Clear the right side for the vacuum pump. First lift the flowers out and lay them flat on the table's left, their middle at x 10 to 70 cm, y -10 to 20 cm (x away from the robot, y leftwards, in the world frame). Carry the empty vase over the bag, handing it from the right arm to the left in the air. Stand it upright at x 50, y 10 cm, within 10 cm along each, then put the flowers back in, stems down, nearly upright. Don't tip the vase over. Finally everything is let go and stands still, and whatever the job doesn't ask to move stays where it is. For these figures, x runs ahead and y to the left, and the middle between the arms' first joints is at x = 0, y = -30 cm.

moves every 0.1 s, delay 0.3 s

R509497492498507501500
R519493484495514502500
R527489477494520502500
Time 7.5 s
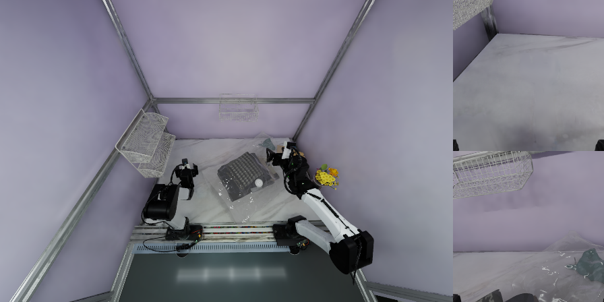C551 R570643378479511597596518519093 L430694384468528591595508531094

R533483475494524503500
R536482475494527503500
R538486475492528503500
R540490473491529503500
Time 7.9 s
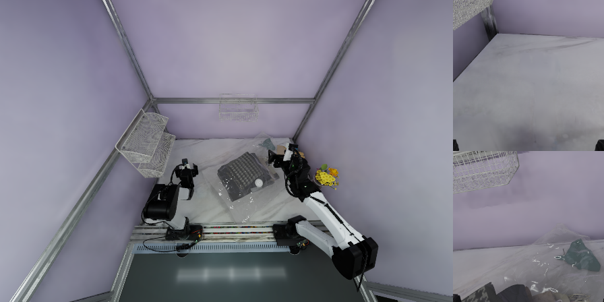C551 R576641372494516599598519503093 L430694384468528591595508531094

R542491472491529503500
R543494469492529503500
R543496467492529503500
R543499465492529503500
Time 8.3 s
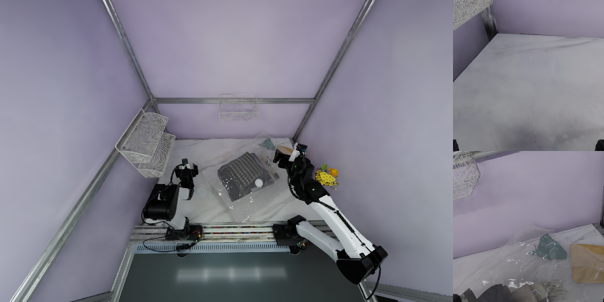C551 R585637365517524596595521478093 L430694384468528591595508531094

R543500464492529503500
R543503463492529502500
R543506462492529502500
R543509461491528501500
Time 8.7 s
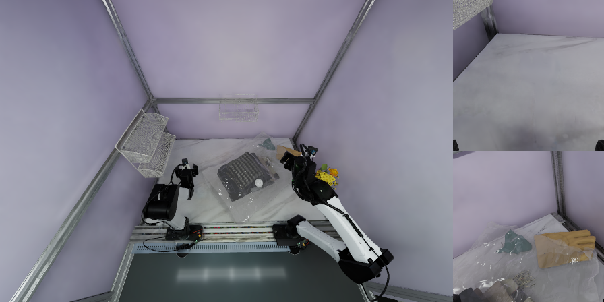C551 R594636357537531588587522456093 L430694384468528591595508531094

R544510460491528501500
R534506469494521500500
R531504470495520500500
R528503472496518500500
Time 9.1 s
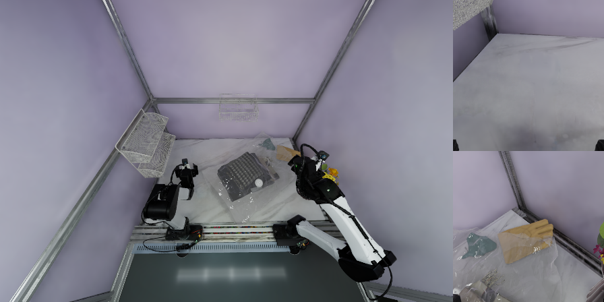C551 R605638348556539573573519434093 L430694384468528591595508531094

R529501473496518499500
R522499479498514499500
R518498481498512498500
R516497483499510498500
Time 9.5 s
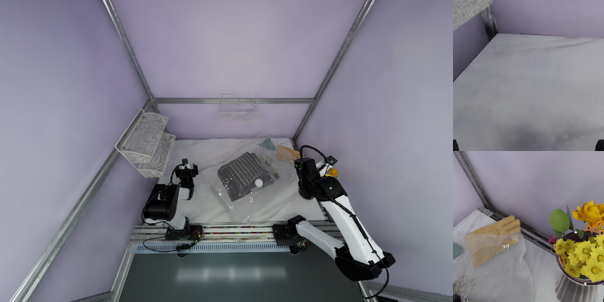C551 R613641340567545559559516421093 L430694384468528591595508531094

R517496484499510498500
R516495485499510498500
R513495486499508498500
R512494487499508498500
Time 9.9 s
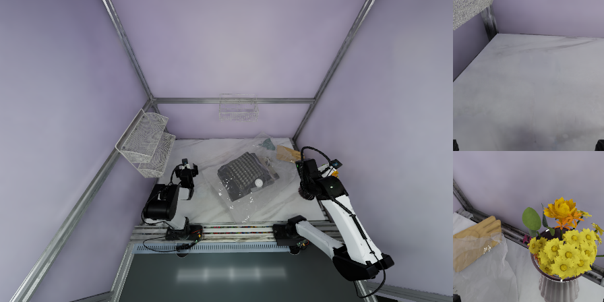C551 R617643337571547552552514416093 L430694384468528591595508531094

R512495488499507498500
R512495488499508498500
R510495490500506498500
R507494492500504498500
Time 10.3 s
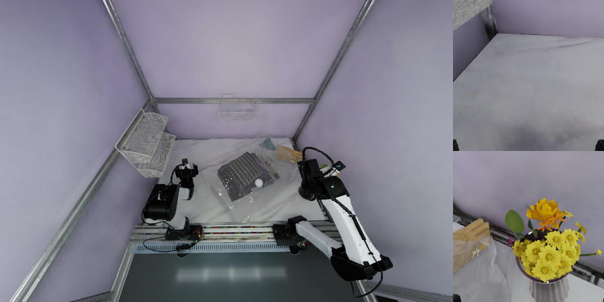C551 R619643335574548548548513413093 L430694384468528591595508531094

R505494494500503498500
R504494494500503498500
R504494494500502498500
R504493495500502498500
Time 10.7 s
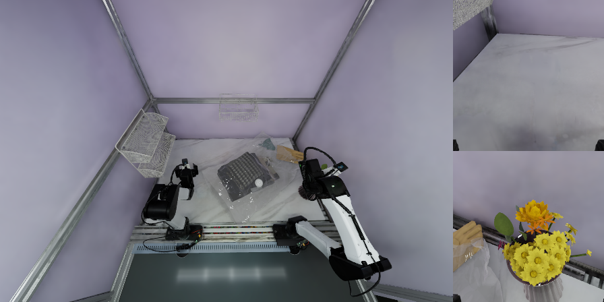C551 R620643334575548545545513412093 L430694384468528591595508531094

R504494496501502498500
R504495496
R503498497
R502498498
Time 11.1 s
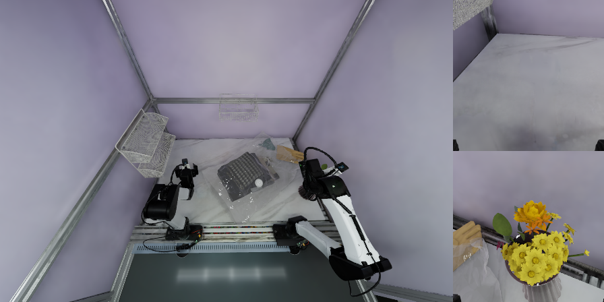C551 R621642333576548545544513411093 L430694384468528591595508531094

hold
hold
hold
hold
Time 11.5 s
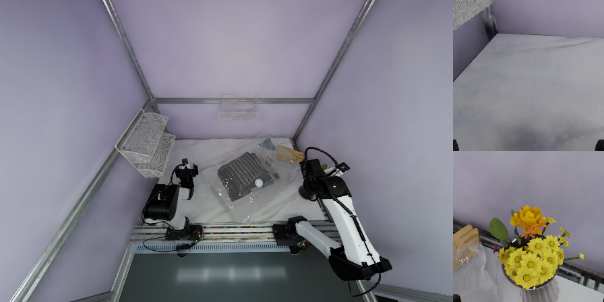C551 R621642332577547544543512411093 L430694384468528591595508531094

R506509503507500498500
R512518506514500496500
R516526511517499495500
R515520518519497494500
R507508523515495496500
R504505529511492497500
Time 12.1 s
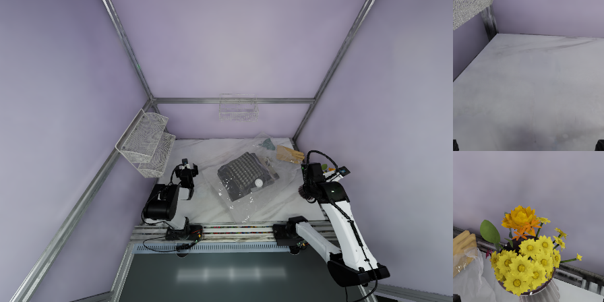C551 R626648330580541544540519410093 L430694384468528591595508531094

R504503528509492498500
R506508525507493499500
R501506521505493499500
R499504521504492500500
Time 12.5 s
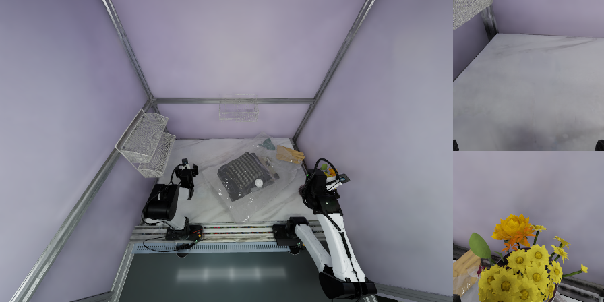C551 R630652333582532547539528412093 L430694384468528591595508531094

R499503519503492500500
R501507518501493500500
R501509517500494500500
R500510518500494500500
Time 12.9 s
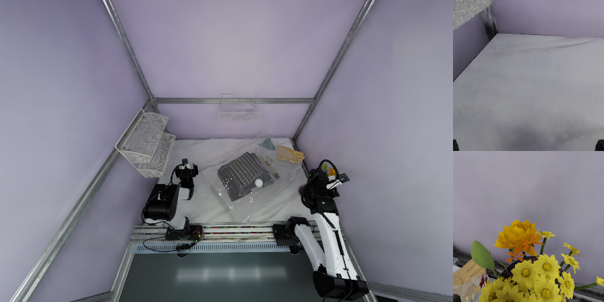C551 R633653336582529549541531414093 L430694384468528591595508531094

R501510518500494500500
R500509516500494500500
R498506513500494501500
R496505512500494501500
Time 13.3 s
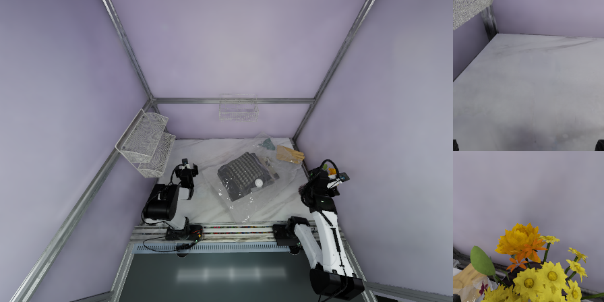C551 R634654338582529549541531414093 L430694384468528591595508531094

R496504511500494501500
R496504510500494500500
R496504509500495500500
R496504508500496500500
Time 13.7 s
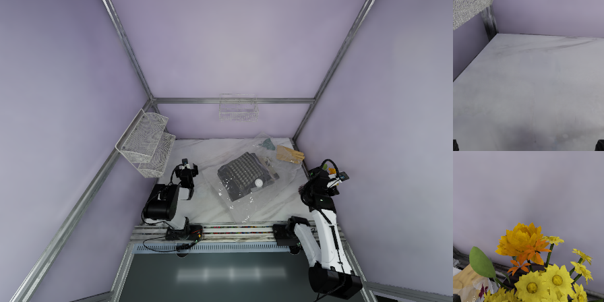C551 R635655340582529550542531414093 L430694384468528591595508531094

R497503505
R498502503
R499501501
hold
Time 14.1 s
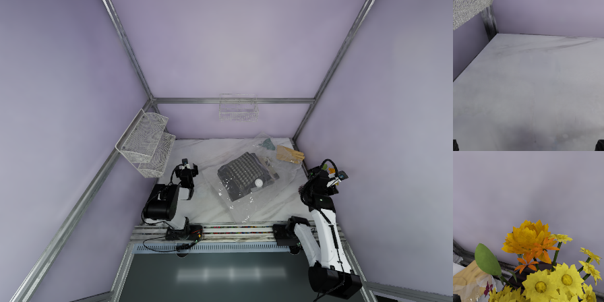C551 R634656341580529553544531416093 L430694384468528591595508531094

hold
hold
R500500500500500500494
R500500500500500500494
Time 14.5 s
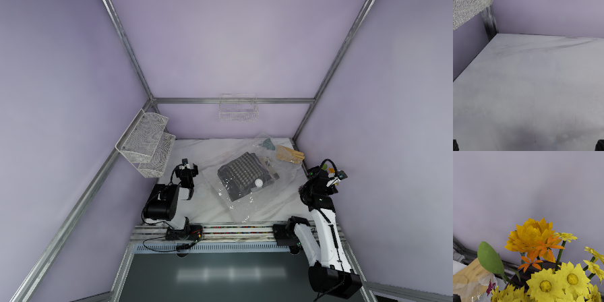C551 R634656342580529553545531416092 L430694384468528591595508531094

R500500500500500500489
R500500500500500500489
R500500500500500500489
R500500500500500500489
R500500500500500500489
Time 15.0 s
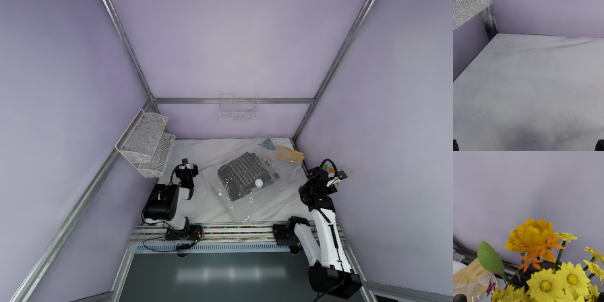C551 R634656342580529553545531416080 L430694384468528591595508531094

R500500500500500500489
R500500500500500500489
R500500500500500500489
R500500500500500500489
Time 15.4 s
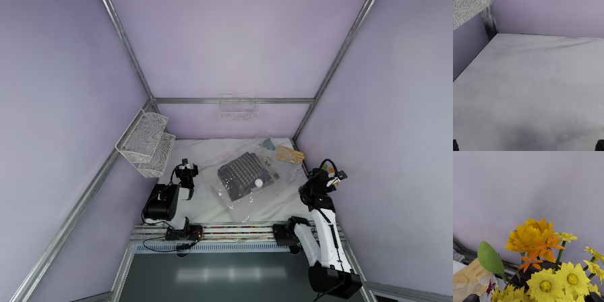C551 R634656342580529553545531416064 L430694384468528591595508531094

R500500500500500500489
R500500500500500500489
R500500500500500500489
R500501499500500500489
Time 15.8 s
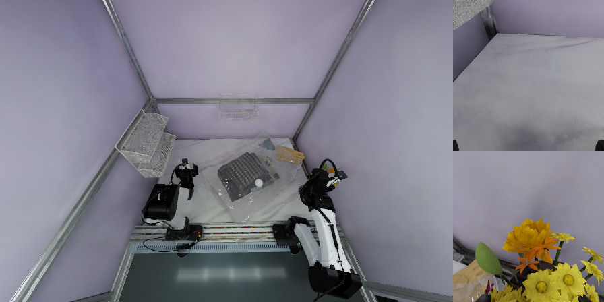C551 R634656342580529553545531416048 L430694384468528591595508531094

R500501499500500500489
R500501499500500500494
R500501500500500500494
R500486500499500500494 L505481498501501500494
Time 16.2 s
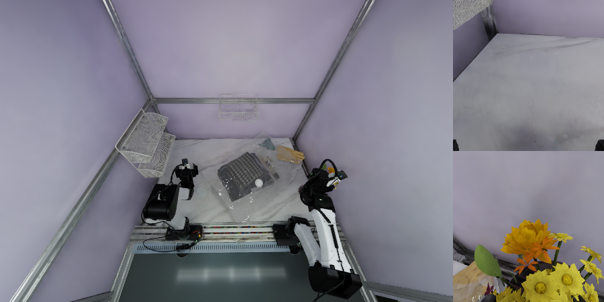C551 R634656342580529553545531416046 L430694384468528591595508531094

R500472500499500500504 L510463495501503499494
R501452499500497500500 L514445494502504499489
R501437499502494500500 L517437495503504499491
R501430497502490500500 L520448494499504499495
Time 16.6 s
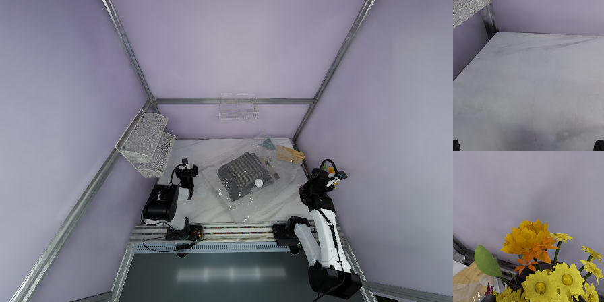C551 R634653342579530553545530416046 L431688382469527591595507530087

R500431497500487500500 L520461492495504499500
R498434500498484500500 L523468491494503500500
R496436501496483500500 L526469491495502500500
R494443502496483500500 L528475491497501500500
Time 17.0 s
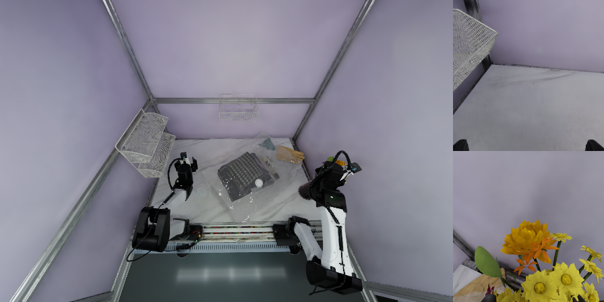C551 R635633341576527559550533420045 L438669382475521595597504525080

R493450501496484499500 L526480492
R493457500496486499500 L522483492499498500500
R489461503497486499500 L526483493500498500500
R484463507498485500500 L530482495501498499500
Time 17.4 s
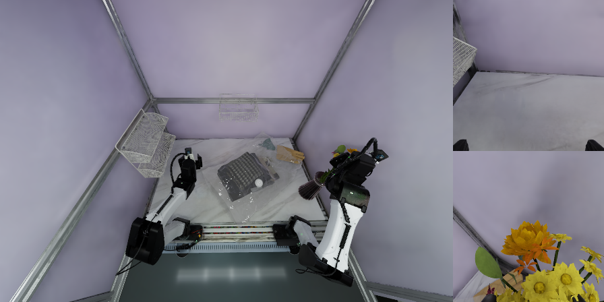C551 R636611341567528568560533427045 L450660380482524595598505518080

R483470508498486500500 L528484496502498499500
R478479511499488500500 L529488497502497499500
R473485513499489500500 L530491497502497499500
R471489516500490500500 L533490498502497499500
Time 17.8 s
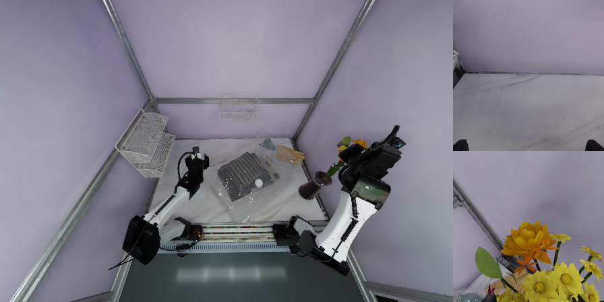C551 R634600342560529575568531434045 L461657379485523596599505514080

R471490516501492500500 L534489498503497499500
R472491517503495500500 L533487498503496498500
R471493519503496500500 L534488497503497498500
R473493520504498501500 L534487498503497498500
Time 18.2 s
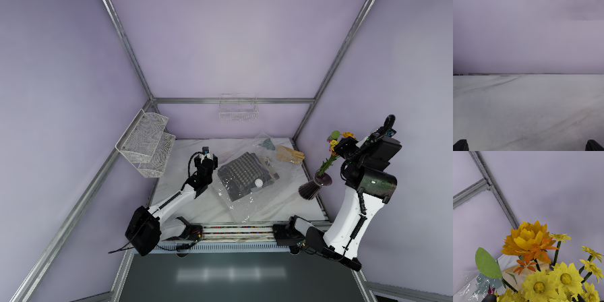C551 R622599350545532583579529446045 L475656378488523597599506511080

R475492520504499501500 L534489498503497498500
R476491521505500501500 L534490498503497498500
R475489522506500501500 L535490497503497499500
R473487522508499501500 L536489497503497499500
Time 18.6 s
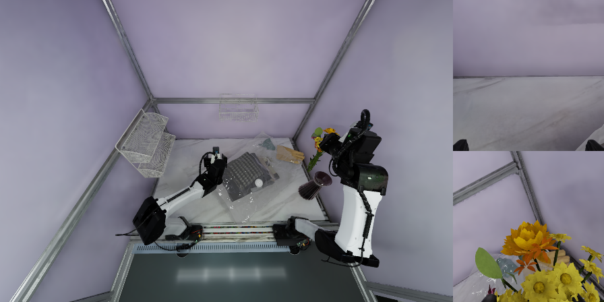C551 R611601357536535587584527454045 L488655378490522597600505509080

R473485521509499502500 L536489497503498498500
R472484520509499502500 L536490498503498498500
R471486521508498503500 L536491497502498499500
R470487521507498503500 L536492498502498499500
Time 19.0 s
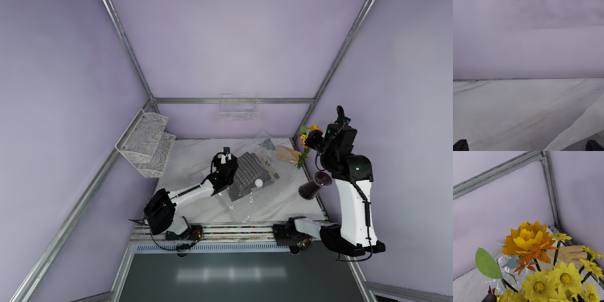C551 R597602366528535589589526462045 L503653377493520598600503506080

R469485519507498504500 L537492497502498500500
R467483516508497504500 L537493497502498500500
R467483515508497504500 L537493497502499500500
R466484514507498504500 L537494496
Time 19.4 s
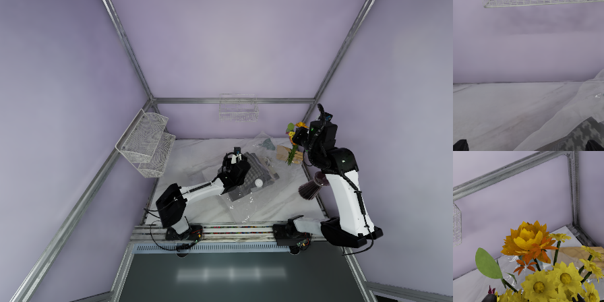C551 R585604373521535591592525469045 L517652377496518598600502504080

R465484514507498504500 L537494496502499500500
R464484513507498505500 L537494497
R465486512506498505500 L537496497502499501500
R464485511506498505500 L538496497501499501500
